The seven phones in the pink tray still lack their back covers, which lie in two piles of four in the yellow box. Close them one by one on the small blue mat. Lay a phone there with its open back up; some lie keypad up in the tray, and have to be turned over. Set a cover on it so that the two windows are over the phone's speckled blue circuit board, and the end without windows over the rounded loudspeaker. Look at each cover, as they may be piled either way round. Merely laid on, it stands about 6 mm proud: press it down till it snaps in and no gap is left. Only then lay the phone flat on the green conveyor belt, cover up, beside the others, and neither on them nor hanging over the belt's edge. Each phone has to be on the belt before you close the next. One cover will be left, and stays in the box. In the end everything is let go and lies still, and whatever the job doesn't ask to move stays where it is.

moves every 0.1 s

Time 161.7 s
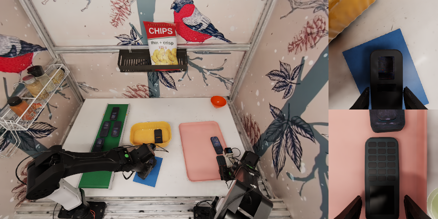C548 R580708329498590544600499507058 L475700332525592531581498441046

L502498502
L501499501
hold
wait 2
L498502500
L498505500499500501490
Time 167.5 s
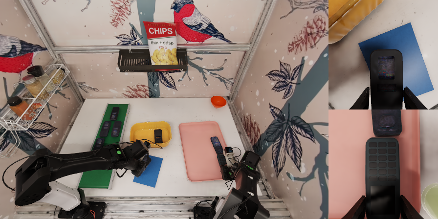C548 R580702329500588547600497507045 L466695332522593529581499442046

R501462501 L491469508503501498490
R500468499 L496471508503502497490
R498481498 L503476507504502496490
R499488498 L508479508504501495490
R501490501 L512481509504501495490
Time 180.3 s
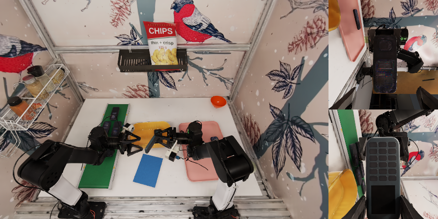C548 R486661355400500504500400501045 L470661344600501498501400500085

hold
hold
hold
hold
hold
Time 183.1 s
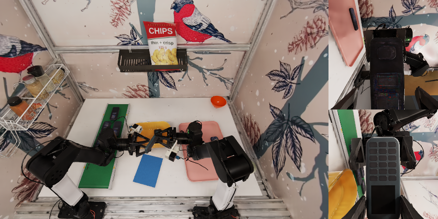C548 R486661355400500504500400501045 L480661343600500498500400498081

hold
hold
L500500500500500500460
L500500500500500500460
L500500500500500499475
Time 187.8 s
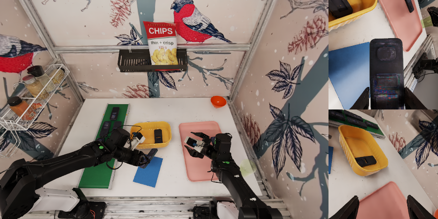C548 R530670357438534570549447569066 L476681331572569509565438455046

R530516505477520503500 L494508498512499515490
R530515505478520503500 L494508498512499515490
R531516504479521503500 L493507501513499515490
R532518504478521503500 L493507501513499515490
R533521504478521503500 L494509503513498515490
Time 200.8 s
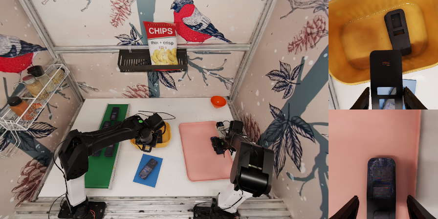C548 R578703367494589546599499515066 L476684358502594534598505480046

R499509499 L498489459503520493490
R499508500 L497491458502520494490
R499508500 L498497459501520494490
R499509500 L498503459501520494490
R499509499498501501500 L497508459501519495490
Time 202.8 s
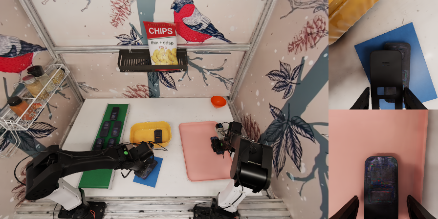C548 R578707367494589544599500515066 L470698332517594530582504442046

L506497494500502495490
L505497494500502495490
L505497494500502496490
L504496495500502496490
L504496497500501497490
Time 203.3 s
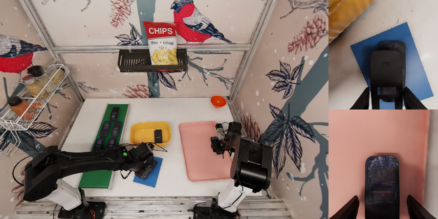C548 R578707367493590544599500515066 L471698331521593530581501441046

L502498499
hold
hold
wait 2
L503502501501500499490
L506502502
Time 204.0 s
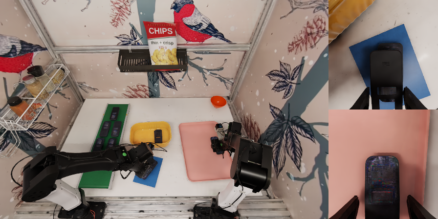C548 R578707367493590544599500515066 L472697331522593530580500441046

L508503503501500498490
L507503503
L508504504501500499490
L508506504501500499490
L509507504501501499490
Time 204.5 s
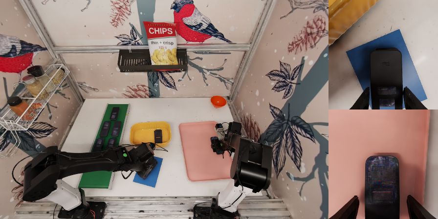C548 R578707367493590544599500515066 L474697332525591531580498440046

L509507504
L506506503
L504505502
L503504502
L502504501
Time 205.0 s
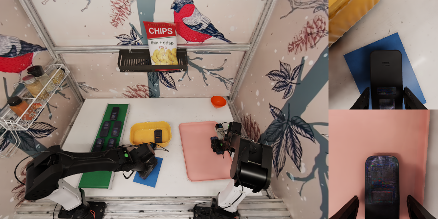C548 R578707367493590544599500514066 L476698332527591532580498440046

L502504501
L502504501
L502503501
L502501501
L502498502
L502497502
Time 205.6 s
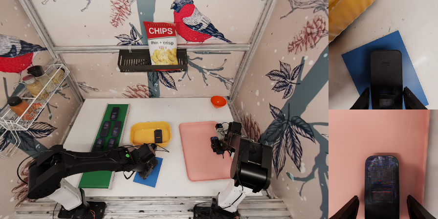C548 R578707367493590544599500514066 L476700332525592531580499439046

L502497502
L502498502
L502498502
hold
hold
hold
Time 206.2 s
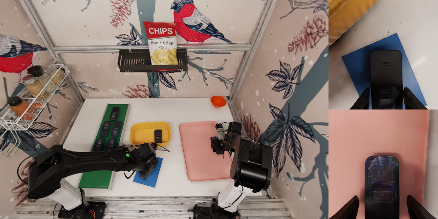C548 R578707367493590544599500514066 L476699332526591532580498439046

hold
L499503500
L498505499499500501490
L498507499
L497509498499500503490
L497510498498500503490
L496510498498500503490
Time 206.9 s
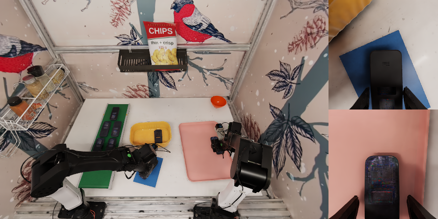C548 R578707367493590544599500514066 L476701332524592530579499439046

L496509498498499503490
L496508498
L495510497498500503490
L493512496497499504490
L490516493497500505490
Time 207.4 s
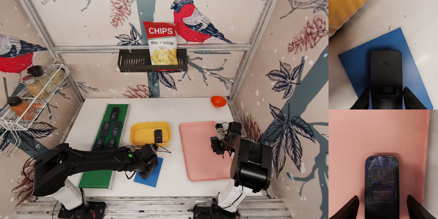C548 R578707367493590544599500514066 L476702332523593530579500439046

L487520491496500506490
L483525489494499508490
L480530487493499509490
L480530487493499509490
L480529487493500509490
L485517490496500506490
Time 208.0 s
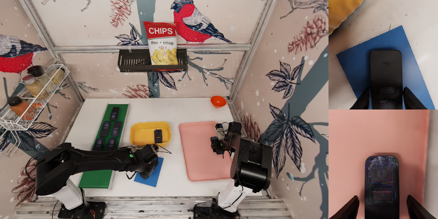C548 R578707367493590544599500514066 L476704332522593530579500439046

L489510493497500504490
L492506495498500503490
L495501497499499501490
L495502496
L495502497
L494502497
L494502497
L494502497
L494502497
L495502497
L495502497
L495502497
L495502497
L495502497
L496502497
L497502498
L497502498
L498502499
L498501499
L499501499
L499501499
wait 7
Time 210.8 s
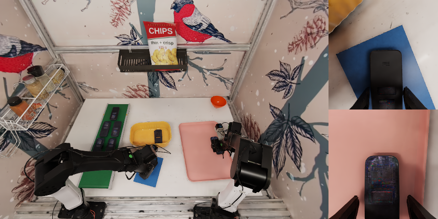C548 R578707367493590544599500514066 L476704332522593530580500440046

R500500500499500500471 L500495500500500499490
R500500500499500500471 L501490501501500497490
R500500500499500500485 L503482502503501495490
R500500500499500500491 L507474503504501492490
R501492502502500499491 L503467507505501492490
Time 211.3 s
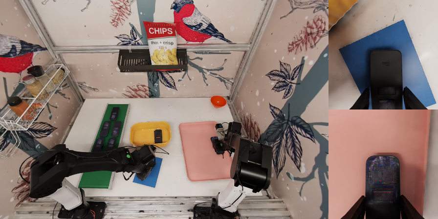C548 R578707367493590544599500515046 L473702330521594528580500440046

R502485504504500498491 L499461511505501492490
R501471502505500498490 L491459513505501494490
R501457501506500498490 L484459515504502497490
R501455502507500498490 L491466513504503497490
R502460506507500498490 L500472512504504496490
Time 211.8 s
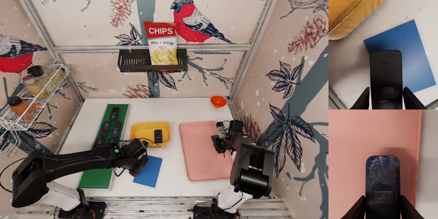C548 R578700366494589545599499514046 L464693331519594528582500442046

R502471505505500498490 L508476511505504495490
R501478502504500499490 L510477512505504494490
R501477503504500499490 L511475514506503493490
R501475505506500498490 L514475515507503492490
R502476507506500498490 L516476515507503492490
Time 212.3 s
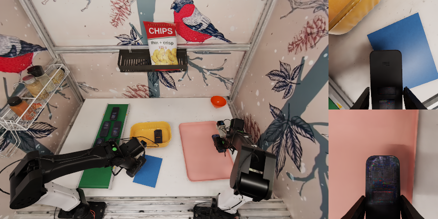C548 R577698365494590544599499514046 L461692330517595526581501441046

R502478507507500498490 L517478514507503492490
R502480508506500498490 L517478515507503492490
R502481508506500498490 L518479515508502492490
R502481508506500498490 L518478515508502491490
R502482508506500498490 L516481514507502492490
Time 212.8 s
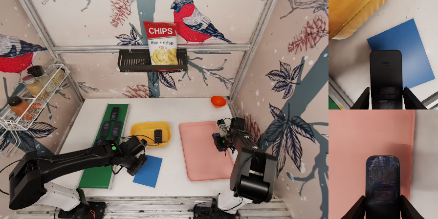C548 R578694366495588547599498514046 L463689332521594528580500440046

R502488505504500499490 L512487511506502494490
R501496502 L507494507503501497490
L503499503
hold
hold
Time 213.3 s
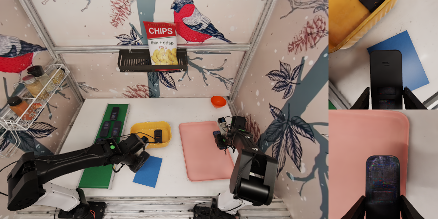C548 R578692367496587549599496514046 L466686334525592531579499439046

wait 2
R493502497500502501490 L494500499500498500490
R487502495500503501490 L489500499500497500490
R474502489500506501490 L481499498500494501490
R464502484499509501490 L473500496499493501490
R469502484499510501490 L472505494498493503490
R471502485499513501490 L468508492497492504490
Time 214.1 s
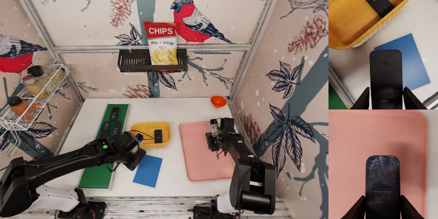C548 R565691363496587549599498512046 L461683335526590535582498443046

R472505483499515501490 L467509491496492504490
R467506480498516500490 L463509491496491504490
R479505485499513500490 L471508491497493504490
R481504485499515500490 L470508490497493504490
R480505482498517500490 L467509490496492505490
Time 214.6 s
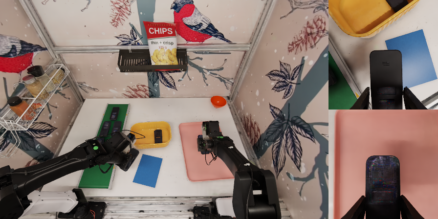C548 R552691359500587549600499502046 L452682335524590536587497450046

R470506478498517500490 L459509490496490505490
R480506482498514500490 L468509491496492504490
R484507482498516499490 L468510489496492504490
R483507480498517498490 L466511489496492505490
R473507477498516498490 L460512489496490505490
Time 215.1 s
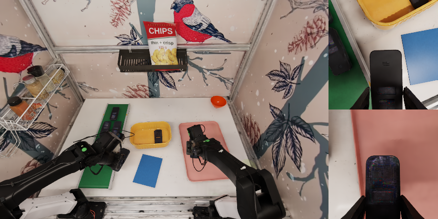C548 R537691352503588548600501492046 L441681335519590539592497461046

R483506483498514498490 L469511489496493504490
R487505485498516498490 L469512489496494504490
R484504487499518497490 L468512488496494505490
R472503485499517497490 L463512488496493504490
R481503489500514498490 L473512487496496504490
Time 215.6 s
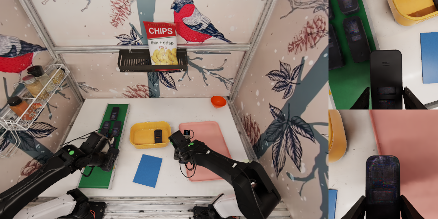C548 R523692345506589545599502483046 L429680334513590542596499473046

R485503490500516497490 L473513487496496503490
R485503488500517497490 L472514487495496503490
R474502486500517496490 L466514487495493503490
R483502489500513497490 L476513487495497502490
R486503490501515496490 L478514486495498502490
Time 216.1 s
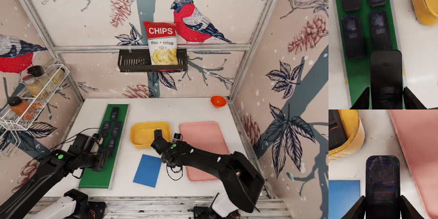C548 R509692341508590543596505471046 L418681334507589545599501483046

R485503490501516496490 L477515487495497501490
R475504488501516496490 L471516487495495501490
R483504491501512496490 L481515488495498501490
R486503492501513496490 L485517488495500500490
R485503492501514495490 L487518489496500500490
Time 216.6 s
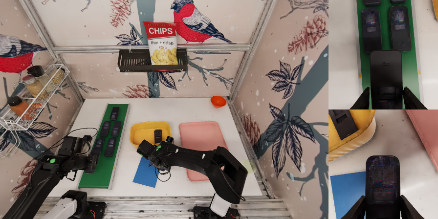C548 R497692337510591541591508460046 L408682332501589547600502492046

R476503492501515495490 L481520489496498499490
R484504492501511495490 L489516491497500499490
R487505492501512495490 L496518494497502499490
R487505492501513494490 L501521495498503498490
R477505492501513495490 L499526496498502498490
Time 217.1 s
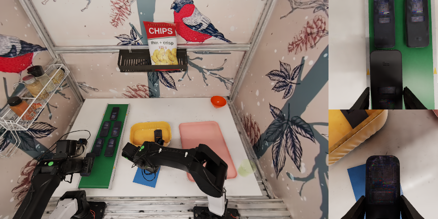C548 R482692334512591539585511449046 L402687330498589545600504497046

R485506492501510494490 L499520497498501498490
R496515493500509492490 L502517499498502498490
R503522495499508490490 L504515500498503497490
R502526496499507489490 L504517498497502497490
R502523495499505490490 L504517496496502497490
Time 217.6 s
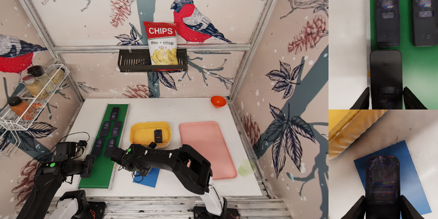C548 R473697332515592537581510442046 L400690331498589545600504497046

R507520495500504491490 L505516497496502497490
R511517497500503491490 L505516497495501497490
R512517498500502491490 L505517496495501497490
R512519498500501490490 L505516496495501497490
R511516498500501491490 L505514495496501497490
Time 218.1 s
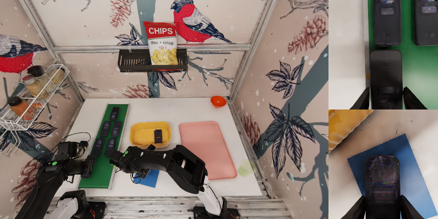C548 R473701331519592536580507440046 L400693331499590543600503496046

R511515499500501492490 L505514496496501497490
R510514499500501492490 L505516495495501497490
R510516499500500492490 L505517495494501497490
R510516499500500492490 L505516494494501497490
R510513499500500492490 L505513494496501497490
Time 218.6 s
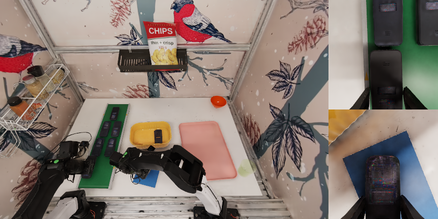C548 R472704332520591535580506440046 L400694331499592540600503496046

R511510499500500492490 L505511494497501498490
R511509499500500492490 L505511494497501498490
R511508499500500493490 L505510494497501497490
R511508499501500493490 L505510494497501498490
R511507499501500493490 L505508494497501498490
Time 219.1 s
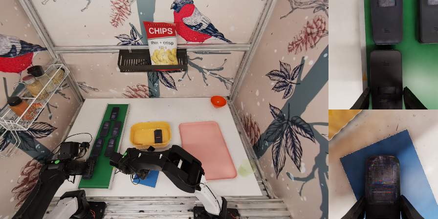C548 R473705331521591535580504440046 L401696330500592539600502496046

R510505499501500494490 L504505497
R509502499501501495490 L502503498
R507500500501501497490 L501502499
R505500500
R503500500
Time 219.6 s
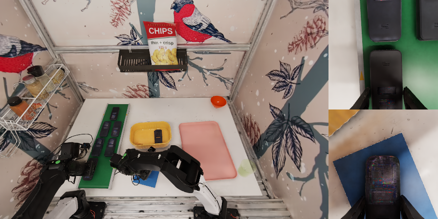C548 R475706331525590536580501440046 L401697330501593538600501495046

hold
hold
hold
hold
hold
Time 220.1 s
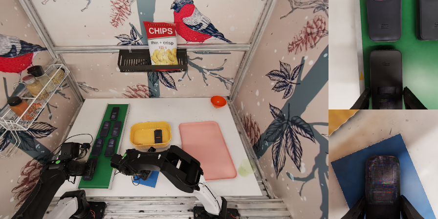C548 R475706331526590535580501440046 L401697330501593538600501495046

hold
hold
R499499500500500500537 L500499500500500500517
R499499500500500500537 L500499500500500500517
R499499500500500500523 L500499500500500500512
hold
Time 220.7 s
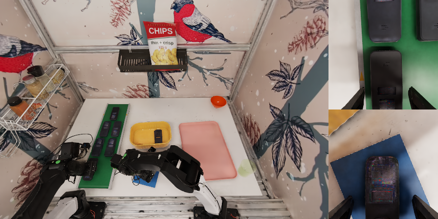C548 R476706331527590535580500440082 L401697330501593538600501495061

R498498500 L500495501502500500500
R498498500 L500492502505500500500
R496493501501500503500 L500485505510500501500
R495488502501500504500 L500479507514500501500
R494482502502500506500 L503472507511500501500
R493476502502500507500 L505469506507499501500
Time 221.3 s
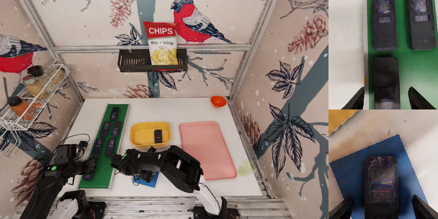C548 R476706331527590535580500440082 L402690333501586551600502495061

R493471503503499507500 L516470510501498500500
R494468503503499508500 L524472514498496500500
R495469503502499507500 L526479515495493500500
R502470504502497505500 L524487517496490501500
R508471505501496504500 L524490519498488502500
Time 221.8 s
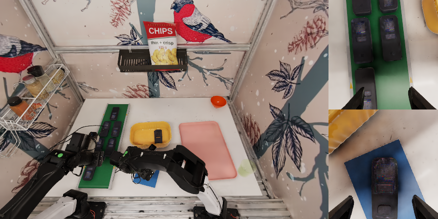C548 R475699331522590537580505440082 L416682338505588547599500490061

R513471506501494503500 L526492522499489502500
R521476506501492502500 L528491526501490501500
R527482508500491500500 L529491529503490501500
R529486510501490500500 L530491529504490500500
R527489512501489502500 L532491529504491500500
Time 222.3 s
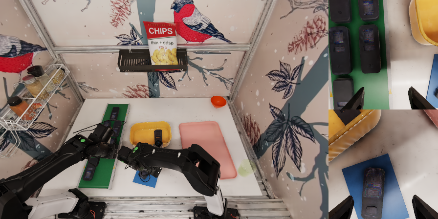C548 R485692333520590538584504446082 L430682346502591541600500494061

R526490513502488503500 L532492530503492500500
R525490514502487503500 L532493529503493501500
R524490514502487504500 L533493529503493501500
R523491514502486504500 L533494527502494501500
R523492513502486504500 L532494527502494501500
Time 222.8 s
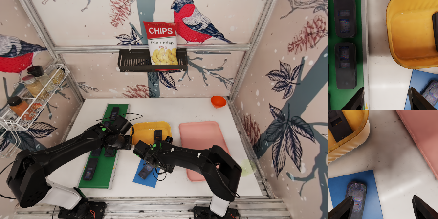C548 R499691336517590540590502456082 L446682356502591541600499497061

R522493513502485504500 L532495526502494502500
R522493512502485504500 L532496525501495502500
R521494512501485504500 L531497524500495503500
R521493512501485504500 L529498523499495504500
R520494512501484505500 L529498521499495504500
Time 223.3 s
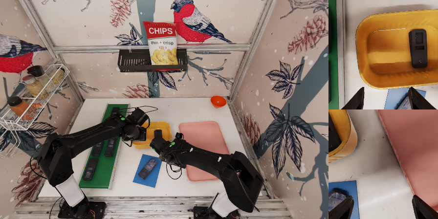C548 R513689340514590542594500467082 L463680367503591540600497500061

R520494511501484505500 L528499520499496504500
R520494511502483505500 L528500519498496505500
R519494512502483504500 L527501519498496505500
R519494512502483504500 L527502519498496505500
R518494512502483504500 L525508517498496505500
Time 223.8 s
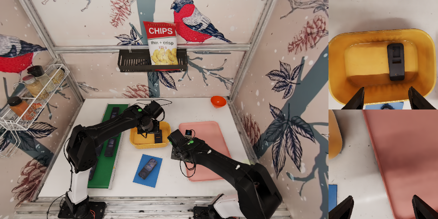C548 R527688343510591541598499479082 L480680377504592540600495501061

R517494512503483505500 L525514516498496505500
R514493511503483505500 L522518514497496505500
R509493511504484505500 L511525508498497505500
R504493511504486505500 L500527502499497505500
R501495509505488505500 L494526498500498504500
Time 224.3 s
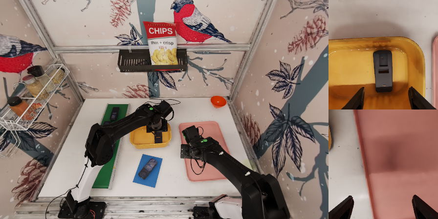C548 R536688345505592540599499490082 L488687382503593537600496503061

R499495509505489505500 L495523500501498503500
R498494509505491505500 L497518502502498502500
R496493510505492505500 L499511503503498501500
R496493510506493505500 L498510503503498501500
R497492510506493505500 L497510501503498502500
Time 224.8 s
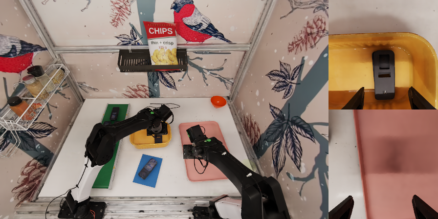C548 R539688345503592539600499496082 L488693382503593538600495504061

R498492510506494505500 L496510501502499502500
R499492510506494505500 L496509501502499502500
R498492510506494505500 L496507501503499502500
R496493509506495505500 L496505501502499502500
R494493509506495505500 L495502501502499502500
